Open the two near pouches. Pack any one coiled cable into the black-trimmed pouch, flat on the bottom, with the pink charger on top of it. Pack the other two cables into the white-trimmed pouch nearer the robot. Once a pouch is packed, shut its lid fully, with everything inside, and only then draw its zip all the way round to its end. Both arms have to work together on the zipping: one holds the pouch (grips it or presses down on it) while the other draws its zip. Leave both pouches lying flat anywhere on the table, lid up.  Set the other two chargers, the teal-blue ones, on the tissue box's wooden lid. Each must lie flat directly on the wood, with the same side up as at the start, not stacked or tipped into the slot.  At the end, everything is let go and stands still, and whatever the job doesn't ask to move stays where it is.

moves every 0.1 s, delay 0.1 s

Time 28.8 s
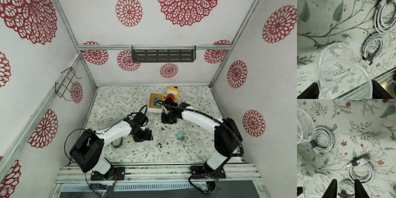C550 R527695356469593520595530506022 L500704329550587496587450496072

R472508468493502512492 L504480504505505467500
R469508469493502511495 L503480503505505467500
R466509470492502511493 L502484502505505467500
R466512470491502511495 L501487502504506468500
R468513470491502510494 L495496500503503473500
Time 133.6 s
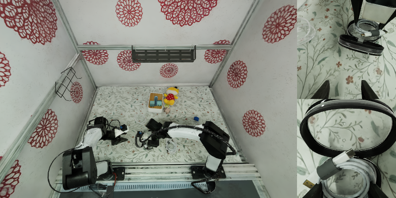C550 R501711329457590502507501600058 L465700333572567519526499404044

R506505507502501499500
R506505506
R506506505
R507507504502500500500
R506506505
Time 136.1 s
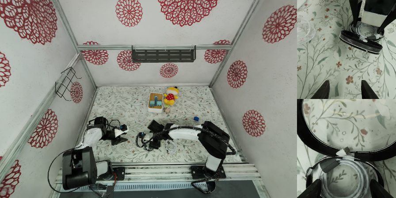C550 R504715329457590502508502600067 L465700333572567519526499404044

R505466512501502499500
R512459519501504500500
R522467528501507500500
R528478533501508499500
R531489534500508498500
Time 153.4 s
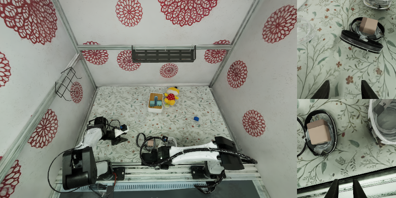C550 R516700304496592540594517470020 L465700333572567519526499404044

R502500489497500503500
R499502494498501502500
R498502496
R498502496
R498502496
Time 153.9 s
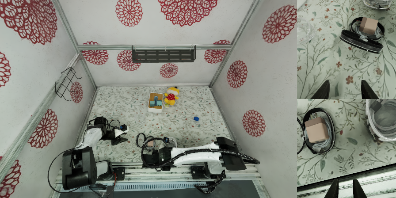C550 R516700303495592540593518469020 L465700333572567519526499404044

R499502496
R499502496
R499502496
R499502495
R499502495
R499502496
R499502496
R500502496
R500502496
R500502496
R500502496
R500502496
R500502496
R500502497
R501502497
R501501498
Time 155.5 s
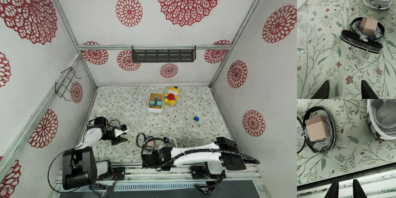C550 R516700303494592539593519468020 L465700333572567519526499404044

R501501498
R501501498
R501501498
R501501498
R501501498
R501501499
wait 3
R492502503502501501500 L511506501500502500500
R484503506504503503500 L522512501500505500500
R476505510506505504493 L531518500500506500500
R469502513508506506493 L532521503500505501500
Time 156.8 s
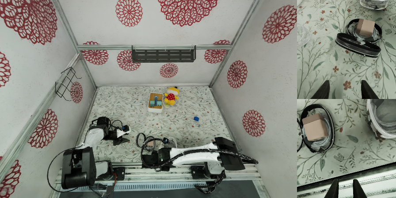C550 R515702303497592539593518467017 L471703332573567513520498402044

R466499515510506508493 L530521507500504501500
R465497516511506509500 L530520511501503501500
R467497517511506509500 L525512511502502500500
R466497517511506508500 L522503510503501499500
R466497517511507508495 L517492509504500497500
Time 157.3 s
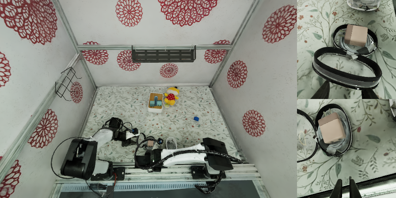C550 R504705306493588547589527463010 L483708331575566505510497401044

R466498517511507508495 L515486507503500496500
R471499517510506507494 L516483505502500495500
R475501517510506507500 L519480504503501493500
R481502517508504505500 L524480504503502491500
R485504518506503504500 L526482504504502489500
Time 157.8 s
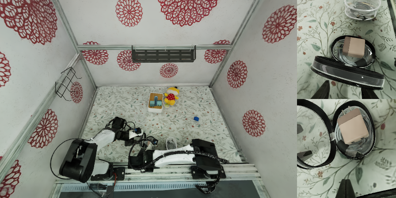C550 R495707310491584554585535460000 L489705330578563504508497400044

R489502515505502503500 L527487503503503488500
R491499512504502503500 L527492502503503488500
R493497511504501502500 L526499501502503488500
R495496511504501501500 L526504501502503488500
R496497511504501501500 L524506502502503486500
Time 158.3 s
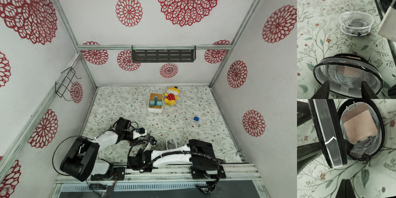C550 R493709311489583555584537460000 L498705329584554501503496400044

R496497510504501500500 L524506504504504485500
R497497510504501500500 L520504505505503486500
R497497510504501500500 L518501506506503488500
R497497510503501500500 L509505502503500494500
R497497510503501500500 L501511498499498500500
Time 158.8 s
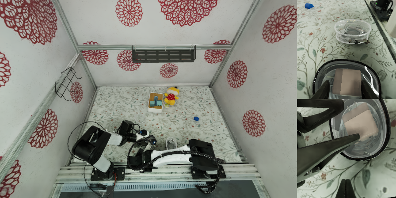C550 R493709311489583555584538460000 L504708329591541497498497400044

R497497510503501500500 L495516495496497504500
R497497510503501500500 L492521492494496507500
R497497509503501500500 L490527490492496510500
R497497508503501500500 L488532488490495512500
R497498505 L486535487488495513500
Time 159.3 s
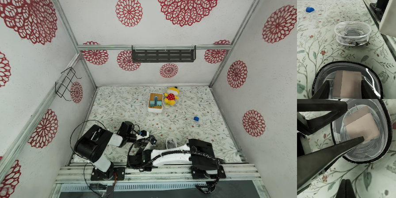C550 R493708312489582556583538460000 L504709329592540498498499400044

R498498503 L485538485487494514500
R498499503 L483540483486494516500
R498498503 L483540483486494516500
R498498503 L482542482485493517500
R498498503 L481545481484493518500
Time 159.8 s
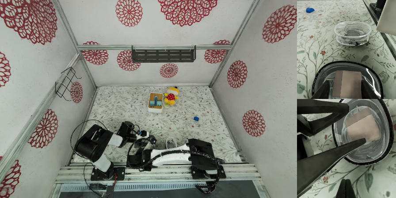C550 R493708313489582556583539460000 L504709329592540498498500400044

R498498503 L479547480483493519500
R498499503 L478549479482492520500
R499499502 L478550478482492520500
L478550478482492520500
L478549479482492520500
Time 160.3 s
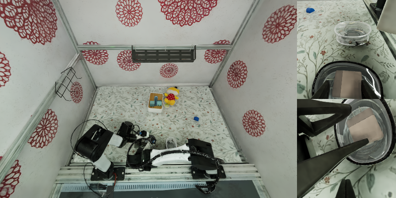C550 R492708313489581557583539460000 L504709329592540499499500400044

L478549480482493520500
L478549479482493520500
L478550478482493520500
L478549478482493520500
L478549478482493520500
L478549479482493520500
R499505501499499502500 L478549479482493520500
R497510502497498504500 L478549478482493520500
R501517505497498503500 L478548479482493520500
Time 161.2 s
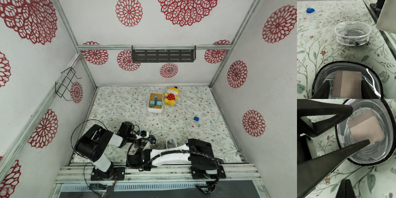C550 R492708314488581558583540461000 L504709329592540499499500400044

R506523506497498500500 L478548479482493520500
R505521505496498500500 L478549478482493520500
R502518503496498500500 L478549478482493520500
R499514502497498501500 L478549478482493520500
R499510501497498502500 L478549478482493520500
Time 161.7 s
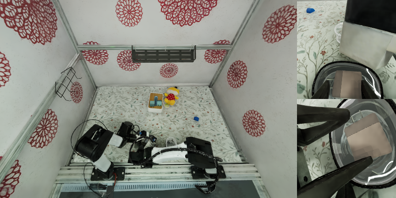C550 R493713318488581557583540461000 L504709329592540499499500400044

R505507500497499502500 L478549478482493520500
R512505500496499501500 L478549478482493520500
R514504497495498500500 L478549478482493520500
R515501495495498499500 L478549478482493520500
R516498495495495497500 L478549478482493520500
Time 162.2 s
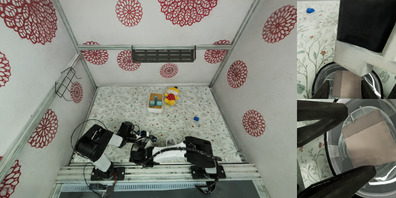C550 R493716318485582556583542462000 L504709329592539499499500400044

R517497494495493496500 L478549478482492520500
R518497493495491495500 L478549478482493520500
R519498493496490495500 L478549479482493521500
R520499493494494499500 L478549479482493521500
R521499494493498502500 L478550478482492521500
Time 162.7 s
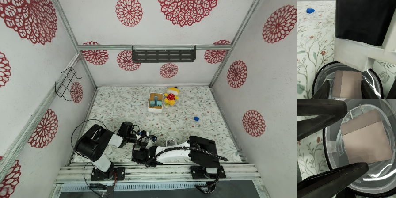C550 R495715316481584551587539469000 L504709329592539499499500400044

R519499494490503506500 L477550478482492521500
R516498494489506509500 L477550478482493521500
R515498495488507511500 L478549479482493521500
R516498496487508512500 L478550479482493521500
R516498497487504510500 L478550478482492521500
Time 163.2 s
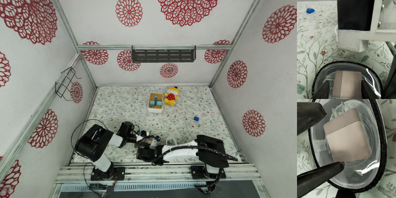C550 R499715314473586542581544462000 L504709329592539499499500400044

R517499499488501508500 L477550478482492521500
R517500501489498507500 L477550478482493521500
R517500504491497505500 L478549479482493521500
R519500507493493503500 L478549479482493521500
R521501511496491500500 L477550478482493521500
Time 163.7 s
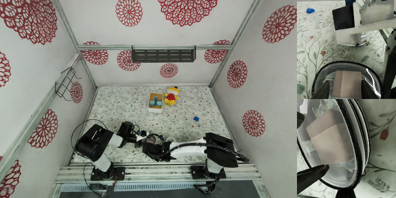C550 R502714313462588527578546458000 L504709329592539499499500400044

R522501514500486498500 L477550478482493521500
R522502516504482496500 L477550477482493521500
R522501517506478494500 L477550477481493521500
R522501518508477493500 L477550477481493520500
R520501520509476494500 L477550476481493520500
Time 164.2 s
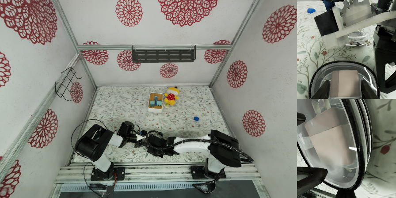C550 R505714315458590514587544478000 L504709329592540499499501400044

R518500522509477495500 L477550475481493520500
R518503523509477495500 L477549476482493520500
R518506523509477494500 L477549476481493520500
R516505523509477495500 L477549475482494520500
R513504523509477496500 L477549475482494520500
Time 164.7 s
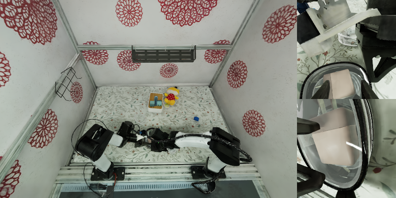C550 R509714318458591503590542509000 L504709330592540500500501400044

R512503524509478498500 L477549475482494520500
R510502526509480499500 L477549475482494520500
R504499522508479501500 L477549474481494520500
R497495517507477503500 L477549474481494520500
R494494512505475504500 L477549474481494520500
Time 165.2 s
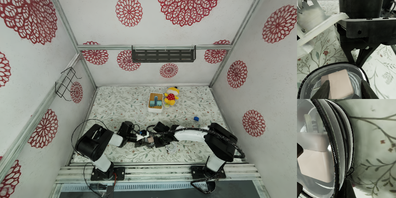C550 R515717326463593500588535533000 L504709330592540500500501400044

R493494509503475505500 L477549474481494520500
R493493508502475506500 L477549474481494520500
R493493507501475507500 L477549474481494520500
R492493506500475507500 L477549474481494520500
R492494505500475507500 L477549475481494520500
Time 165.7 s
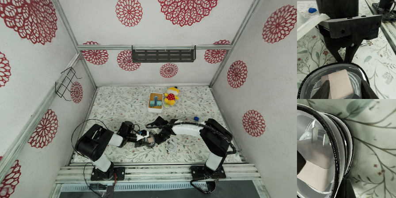C550 R516717332465593492576533556000 L504709330592540500500501400044

R492494503499476507500 L477549474481494520500
R492494501498477506500 L477549474481494520500
R490494501496480505500 L477549475481494520500
R488494500495481505500 L477549475482494520500
R486494499494483505500 L477549475482494520500
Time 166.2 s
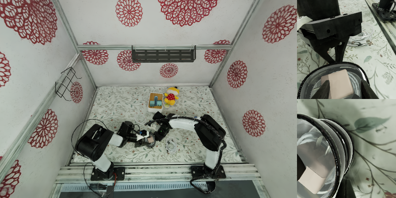C550 R516717336469594483561533572000 L504709330592540500500501400044

R484493498494483506500 L477549475482494520500
R482493497493484507500 L477549475482494520500
R480493497493484508500 L477549475482494520500
R478492496492485509500 L477549475481494520500
R478491495491486509500 L477549475482494520500
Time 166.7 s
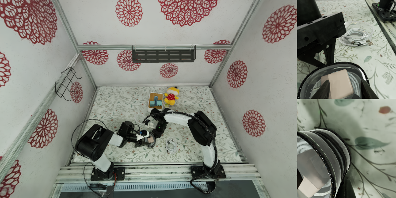C550 R514717340475593475549535580000 L504709330592540500500501400044

R477490493490487509500 L477549474482494520500
R476490490488488510500 L477549475482494520500
R473490486487489510500 L477549475482494520500
R471489482486489510500 L478549475482494520500
R470489481485490511500 L478549475482494520500
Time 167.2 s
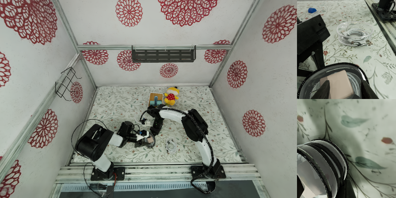C550 R510717343480592466539539584000 L504709330592540500500500400044

R469488479484491511500 L478549476482494520500
R465488479485492512500 L478549476482494520500
R461488479486493514500 L478549476482494520500
R464488477488495514500 L477549476482494520500
R465489475489496513500 L477550476482493520500
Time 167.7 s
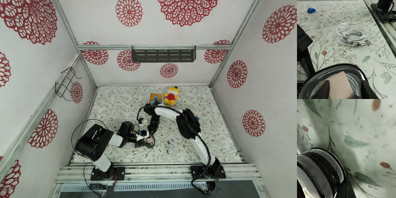C550 R505717346481590460531544584000 L504709329592539499499500400044

R468489472489498511500 L477550476482493520500
R470490472488499510500 L478549477482493520500
R472491469488499509500 L478549478482493520500
R474491467488499509500 L478549478482493521500
R474491465488499509500 L478549478482493521500
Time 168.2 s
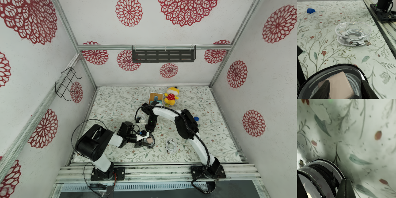C550 R501717346479590462528543586000 L504709329592539499499500400044

R477491466488499508500 L477550478482493521500
R481490468488499507500 L477550477482493521500
R484490468488499506500 L477550478482493521500
R484490468487499506500 L477550478482493521500
R484490468487499506500 L477550478482493521500
R484490468487499506500 L477550478482493521500
R484490468487499506500 L477550478482493521500
R484490468487499506500 L477550478482493521500
R485490469487500506500 L477550478482492521500
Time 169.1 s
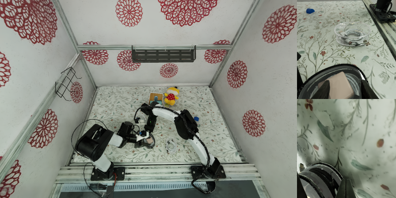C550 R500717346478590462527543586000 L504709328592539498498500400044

R485490470488500506500 L477550479482492521500
R485490470487500506500 L477550479482492521500
R485490470487500506500 L478550480482492521500
R486490470488500506500 L477550480482492521500
R486490470488500506500 L477550480482492521500
R492493484493500504500 L477550480482492521500
R499496497499500501500 L477550480482492521500
R503494503 L477550480482492522500
R507491509500501502500 L477550480482492521500
R513490507500503503500 L483537485486493517500
R517490503501505503500 L488523490489495513500
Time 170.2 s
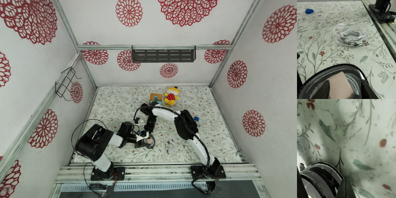C550 R500717346479590463526542587000 L504709328592539498498500400044

R519489501501507503500 L491516494491496510500
R519485501503508504500 L495503499495497506500
R517483502505509506500 L499490506500498501500
R513483504505508506500 L500488508502499500500
R511482506505508507500 L486490511503495504500
